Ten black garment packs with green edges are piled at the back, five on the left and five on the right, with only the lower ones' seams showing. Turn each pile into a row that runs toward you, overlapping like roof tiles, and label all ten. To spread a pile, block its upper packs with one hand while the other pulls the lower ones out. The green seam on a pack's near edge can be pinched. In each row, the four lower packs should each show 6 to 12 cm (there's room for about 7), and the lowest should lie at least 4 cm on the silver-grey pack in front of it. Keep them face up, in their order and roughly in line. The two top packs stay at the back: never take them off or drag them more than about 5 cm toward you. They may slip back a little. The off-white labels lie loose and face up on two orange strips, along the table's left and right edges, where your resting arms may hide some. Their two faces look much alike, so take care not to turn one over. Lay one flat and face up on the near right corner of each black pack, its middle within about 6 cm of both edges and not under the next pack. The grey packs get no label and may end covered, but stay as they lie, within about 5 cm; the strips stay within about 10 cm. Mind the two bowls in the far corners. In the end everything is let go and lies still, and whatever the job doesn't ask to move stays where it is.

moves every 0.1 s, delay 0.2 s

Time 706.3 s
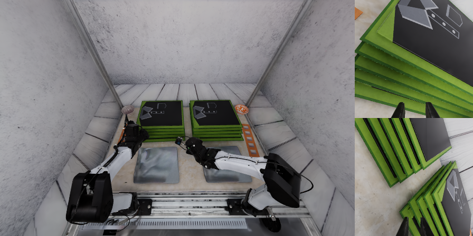C549 R515667350481553582533425557017 L445669364507562578580450532022

R433521501502484470500 L534484514500496466500
R436533502501488476500 L533482515501496467500
R451542506501494484500 L534479517502496467500
R462544509501498490500 L533477518503496466500
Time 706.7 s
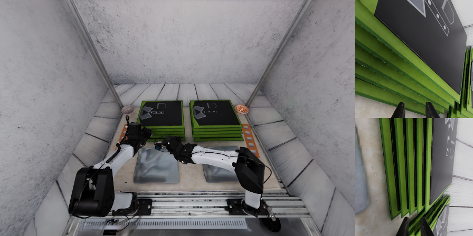C549 R485671351478558578494419559017 L455670366523561575557428541022

R481535512502500494500 L533481522504496466500
R490525514502501497500 L532485525504496467500
R496514514503501499500 L525492525504498474500
R494508515504501502500 L518495523504499482500
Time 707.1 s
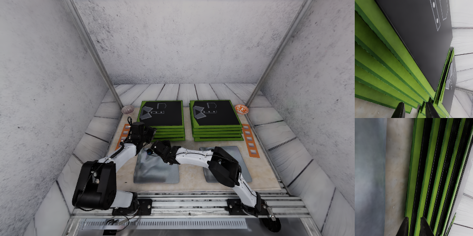C549 R476686352482562576485421560017 L462669369534555576534417544022

R495502514504501502500 L511491517505500489500
R496499511503501502500 L507486513506500493500
R496496508503501502500 L506482510507501495500
R495495506502501502500 L505483508506501496500
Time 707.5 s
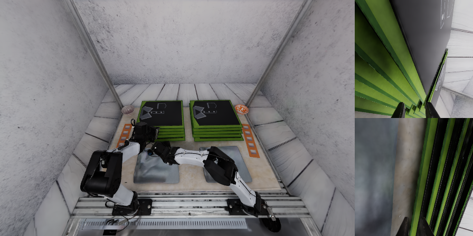C549 R476690355482562577484421559017 L466673374540551576519414547022

R496495505 L505486507505501497500
R496496505 L505488506504501498500
R498498504 L504490505504501499500
R500500503 L503492505503501499500
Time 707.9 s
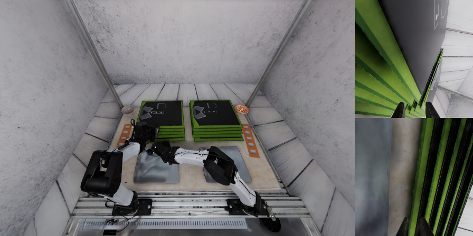C549 R475689355482561577485421559017 L467671375541547578517412545022

R501500502 L502495503
R501499502 L501498502
hold
hold
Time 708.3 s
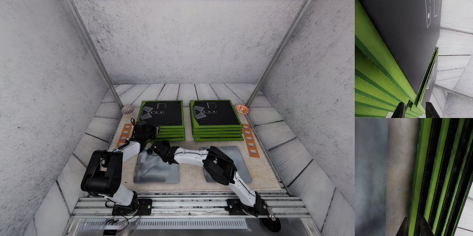C549 R475689356482560578485420558017 L468668376543544579516410542022

hold
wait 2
R499502507
R498504515
R499512515
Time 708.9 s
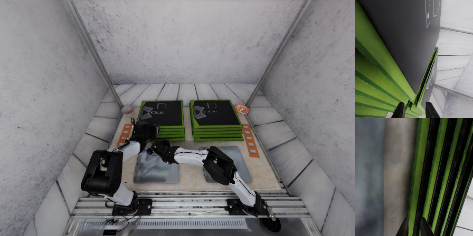C549 R475689356482560578486420558017 L468668376543544579516410542022

R500520511
R499522503
R496519499
R496511497
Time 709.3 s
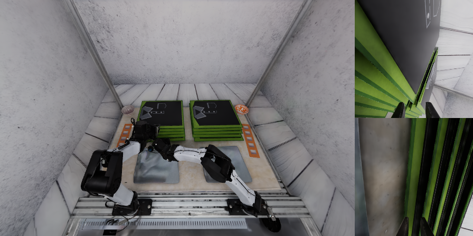C549 R475692362484559579487419557017 L468668376543544579516410542022

R497506496
R497504496
R498504496
R498505495
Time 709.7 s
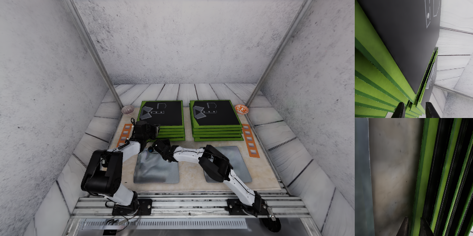C549 R475695362484559579487419557017 L468668376543544579516410542022

R499505495
R499505495
R500505496
R501504497
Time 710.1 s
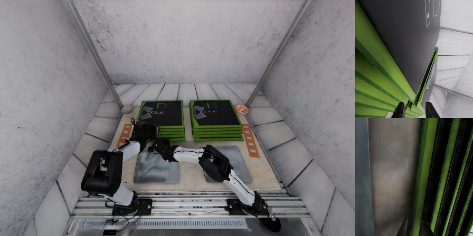C549 R474695362483559579487419557017 L468668376543544579516410542022

R501503498
hold
hold
hold
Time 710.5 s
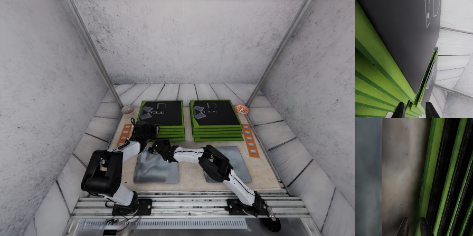C549 R474696361482560578486420558017 L468668376543544579516410542022

R504500503
R506499506500502500500
R508499509
R511499512500503499500
R511499512500503499500
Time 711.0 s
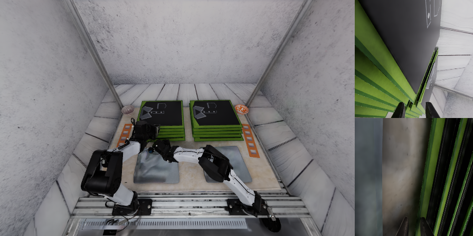C549 R474696362482560578486420558017 L468668376543544579516411542022

R509499509
R505499505
R503499502
R502499501
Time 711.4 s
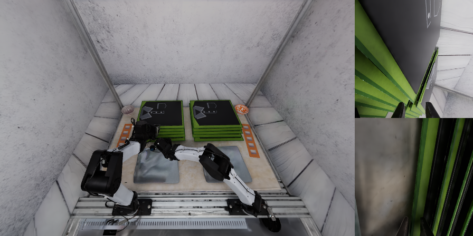C549 R477696365484560579487420558017 L468668376543544579516411542022

R502499501
R502499501
R502499501
R502499501
R502499501
R502499501
R502499501
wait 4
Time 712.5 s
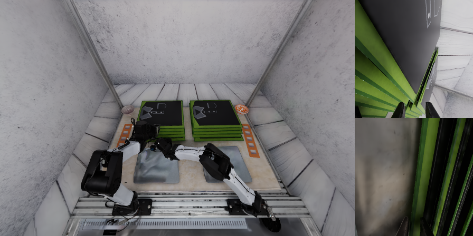C549 R478697365484560579487420558017 L468668376543544579516411542022

R500499500500501500484
R500499500500501500484
R500497501501501500490
R500497500501500500490
R500497501501500500490
